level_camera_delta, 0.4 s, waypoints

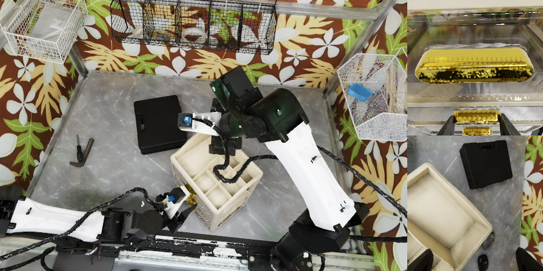R 41 537 341, -33 85 41, 6 -41 91, 83. L -26 753 224, 72 36 59, 63 1 -78, 48. Camera 887, 2 86 52, 100 -3 0

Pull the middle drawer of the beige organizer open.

R500500500499500500501 L492498494500500500494
